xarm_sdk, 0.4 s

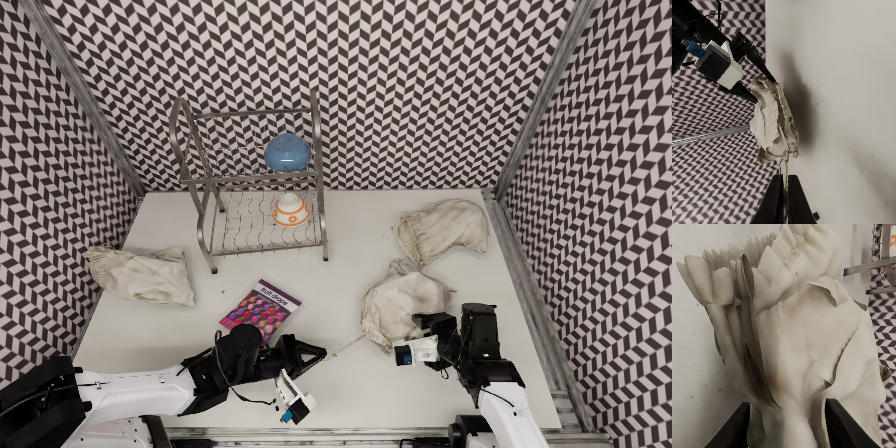R 235 -236 85, 62 42 -66, 69 11 72, 53. L 170 -16 119, 29 -89 -36, -10 35 -93, 2. Camera -112 -52 889, 63 0 -78, -1 -100 -1
right.set_servo_cartesian([234.5, -236.4, 84.5, 132.8, -12.7, 112.4])
right.set_gripper_position(477)
left.set_servo_cartesian([169.7, -15.9, 119.4, -111.2, 0.8, -162.2])
left.set_gripper_position(16)

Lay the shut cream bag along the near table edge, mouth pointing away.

right.set_servo_cartesian([243.8, -264.6, 83.2, 133.6, -6.9, 105.9])
right.set_gripper_position(424)
left.set_servo_cartesian([164.0, -2.7, 94.4, -115.9, -0.1, -161.8])
left.set_gripper_position(0)
